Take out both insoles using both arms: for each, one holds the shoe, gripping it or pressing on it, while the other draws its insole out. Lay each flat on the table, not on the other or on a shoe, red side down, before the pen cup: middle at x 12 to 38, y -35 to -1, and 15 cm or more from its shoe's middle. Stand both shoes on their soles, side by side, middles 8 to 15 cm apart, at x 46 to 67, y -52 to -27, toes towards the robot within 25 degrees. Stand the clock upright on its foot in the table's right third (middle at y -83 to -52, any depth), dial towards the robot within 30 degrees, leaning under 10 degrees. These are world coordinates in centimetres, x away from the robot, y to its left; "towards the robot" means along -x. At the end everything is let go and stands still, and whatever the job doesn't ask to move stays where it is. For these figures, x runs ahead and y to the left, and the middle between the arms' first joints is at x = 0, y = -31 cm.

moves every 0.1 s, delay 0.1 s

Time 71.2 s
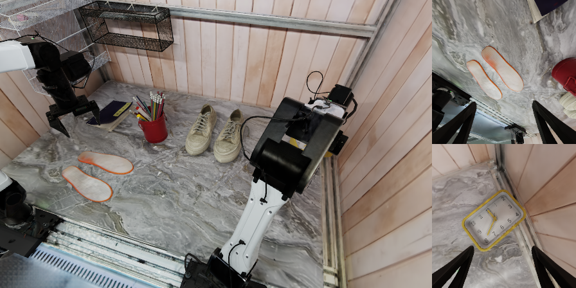C547 R584635380534584543578500437093 L388623380505600492580501560092

R508486511505499495500
R505490508504499497500
R503494504502500498500
R501499502
hold
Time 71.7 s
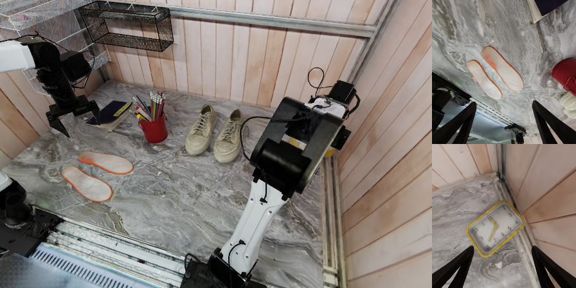C547 R586632383537580547579500438093 L388623380505600492580501560092

hold
hold
R502503503
R505504507501500500500
R510510515
R513515520
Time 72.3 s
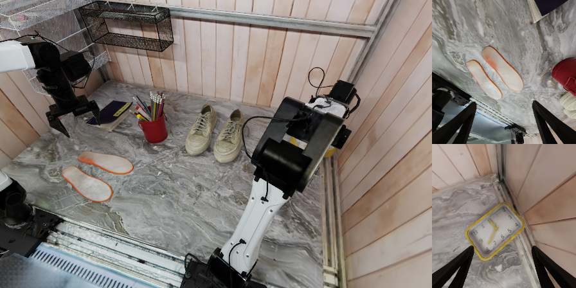C547 R588632384537580547579500438093 L388623380505600492580501560092

R519520529
R521523533500499500500
R520522533501499500500
R517522530500499500500
R512520524
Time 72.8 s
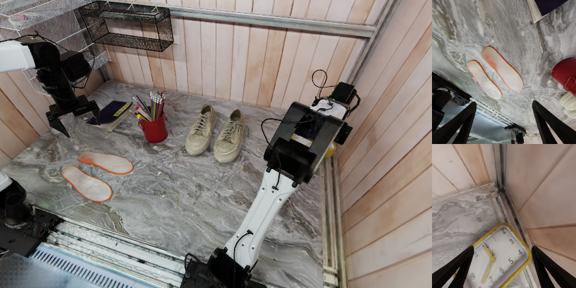C547 R598641399539578550579500439093 L388623380505600492580501560092

R510518520500499501500
R506520513
R505521510
R504520509
R504518508498500502500
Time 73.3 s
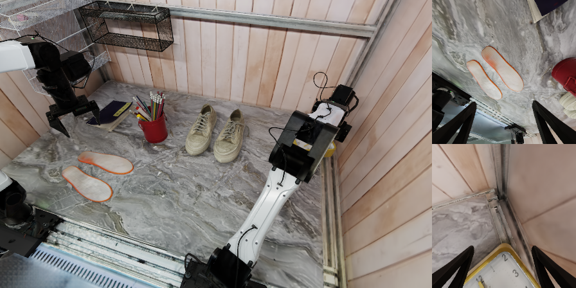C547 R604646406540576551579500439093 L388623380505600492580501560092

R501514505
R499511502498500502500
R497508500
R496507498
R496507498
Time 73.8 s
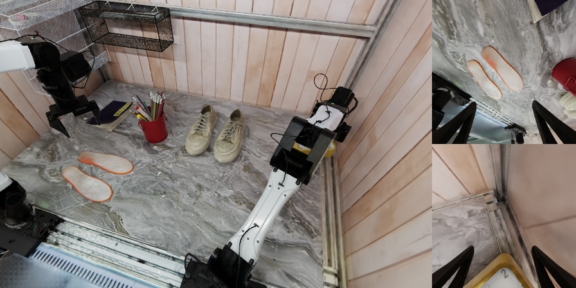C547 R606649409540576552579500439093 L388623380505600492580501560092

R496507498
R496507498
R496507498
R497506498
R497504499
R498502500
hold
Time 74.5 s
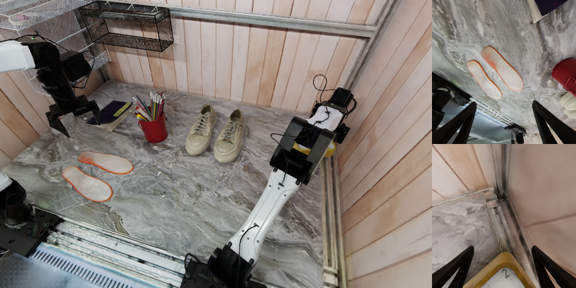C547 R605651408539577550579500439093 L388623380505600492580501560092

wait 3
R499501497499500501500
R497504494498500502500
R494504491496500503500
R492504489495500504500
R490503485494500504500
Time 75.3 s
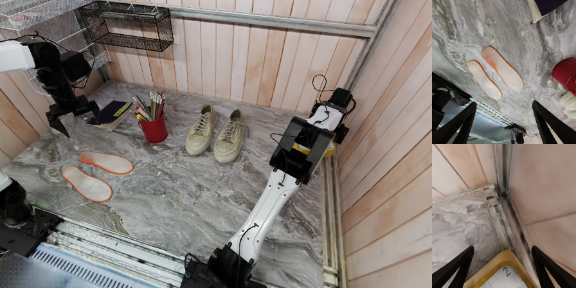C547 R604652407537579549579500439093 L388623380505600492580501560092

R489501483494500504500
R486502478492500506500
R483503473490500507500
R480503469489500508500
R477504465488500509500
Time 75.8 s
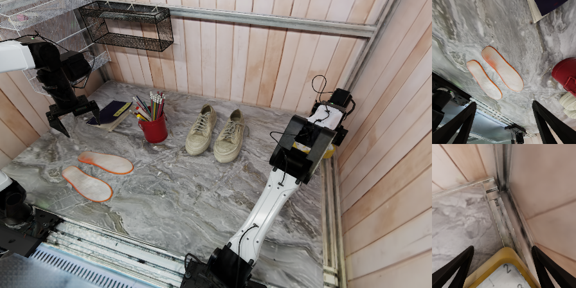C547 R601652404534582545579500439093 L388623380505600492580501560092

R476504462487500509500
R475503460486500509500
R476503456486501510500
R476503453486502510500
R477503450486503510500
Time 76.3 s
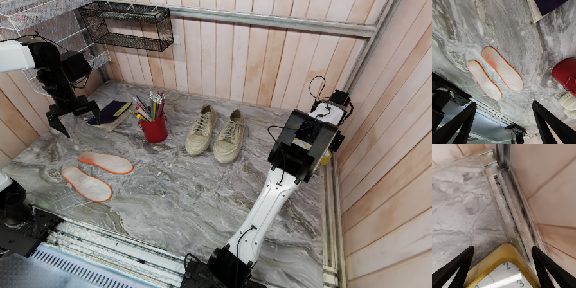C547 R593653394527589536579501439093 L388623380505600492580501560092

R478502448486504510500
R482500447487505509500
R484499447488506509500
R485497447489509508500
R485496447490511508500
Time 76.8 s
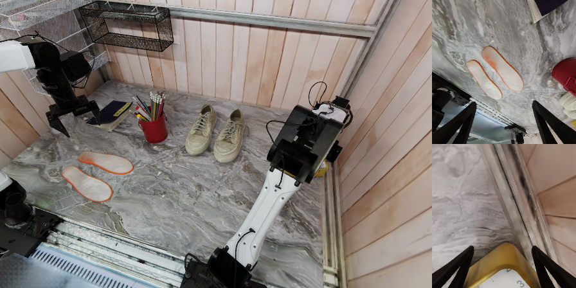C547 R587655382519595525577502436093 L388623380505600492580501560092

R485494446491514507500
R486493446492518507500
R486493447492521506500
R488493449493524506500
R487492451494526505500
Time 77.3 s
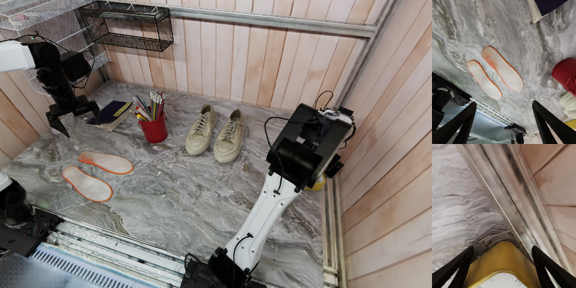C547 R582656366513598514564503423093 L388623380505600492580501560092

R486492451495527505500
R484492450496528504500
R482492452497529503500
R479492453498529502500
R478492456498530501500
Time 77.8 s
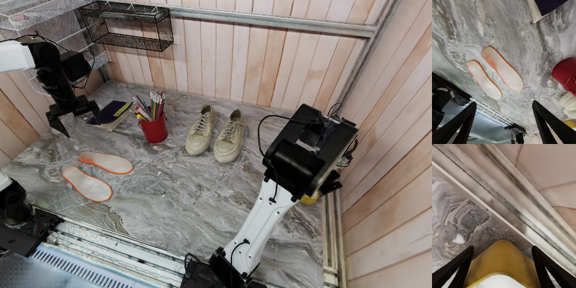C547 R575656349509599505533502406094 L388623380505600492580501560092

R476491458499530499500 L502500502500499499500
R474492460499530499500 L504500504501498498500
R471493461499530499500 L515501505504496495500
R469494463499530499500 L525502506506495491500
R467495466498529499500 L542503495509497487490
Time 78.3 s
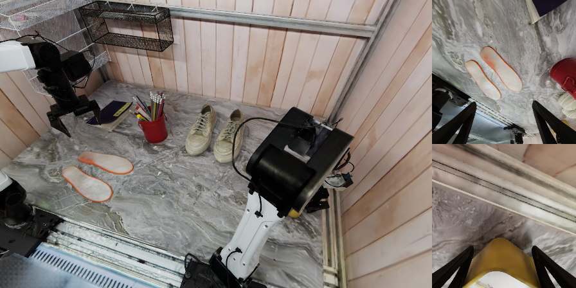C547 R564655336508600502499502400094 L390624381507600494580498561092

R465495467498528499500 L554504487510498485490
R465496472497524499500 L565503480511500482485
R465497474497521499500 L571502481512499480490
R468497474495515501500 L575503480512500478485
R469496472494511502500 L578502478513500477490
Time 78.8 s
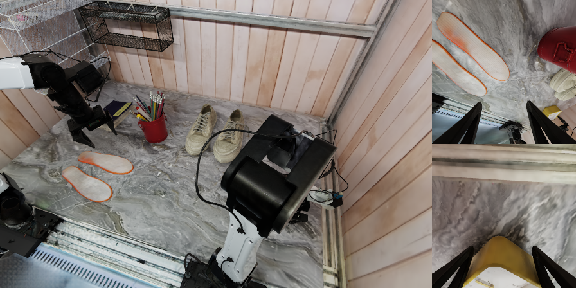C547 R551655329508600499472501404094 L412627369524597505582478553069

R477488473493505503500 L581500476513501476485
R481481473492501504500 L582498476513501475490
R491471480494492503500 L581497476512501475485
R499463488497484502500 L580498476512501476490
R503464496501470502490 L579498477512501476486
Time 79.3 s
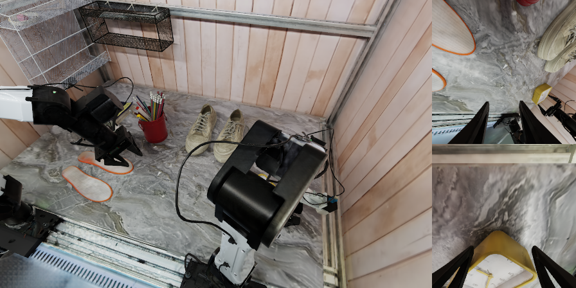C547 R548648326506600496474498404094 L440630352547588511579453540045

R501469499502458503490 L578500478511500477490
R495481498501446506481 L577500477511501477485
R491488499500439508486 L578499475511501476490
R491491499500434509479 L579499472511502476485
R490495500500432510485 L579498471511503476489
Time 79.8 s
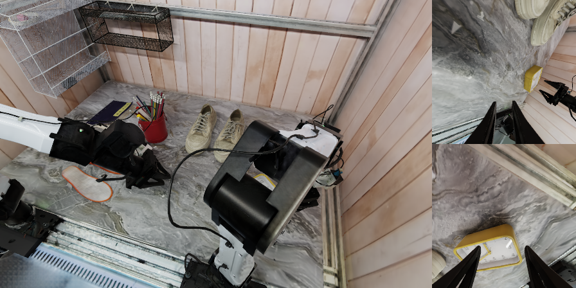C547 R550641329503600504525503403067 L463636338563577515572436527024

R491497500500432510479 L580498470510503477486
R490497500500433510486 L581495469509504477492
R490496499500433510480 L576498473508504480494
R490495498500433511487 L569504479506504484500
R490495499500434511479 L560506493505502488495
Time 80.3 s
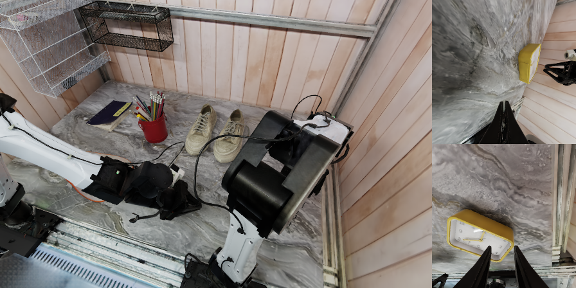C547 R551640333491600503586509450034 L488645323575565514563424514004

R490495500500435512485 L554507504504500491500
R491496501500443511484 L549505512503499492500
R490496503500451510491 L547505515503499492500
R489497500499464508494 L537504516502498493500
R489496498499475507500 L529503515502499494500
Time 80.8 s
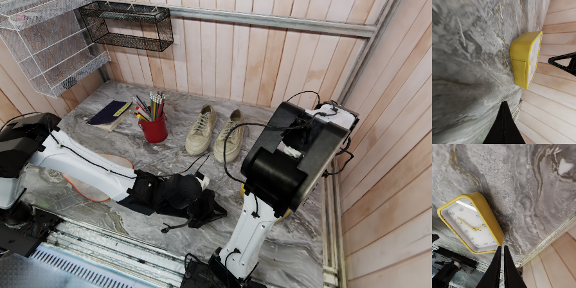C547 R554639339485599497597516519003 L507651323579559515558420512000

R489497493498485506500 L519500510502499495500
R490497490497491506500 L514497506502500495500
R489497489497495506505 L511497504501500496500
R489498489496496505505 L511497504501500496500
R489497490497498505500 L511497504501500496500
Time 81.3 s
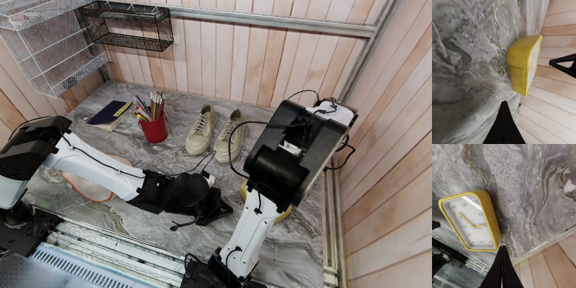C547 R554639340484599496594517530001 L509651324579559516558419512000

R490497490497498505500 L510497504501500496500
R491498491497499504500 L508498504501500496500
R493498494498499503500 L505499503
R496499496 L504499502
R497499498 L503498500
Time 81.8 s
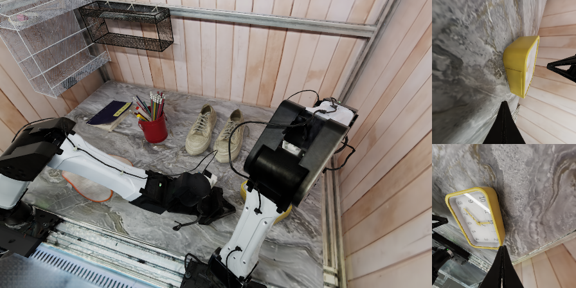C547 R551639338480598492592521532001 L511651325581556516555417511000

L502498500
hold
hold
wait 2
R497501500499495502500 L499503502500498502500
R495503501498490505500 L499506505500495502500
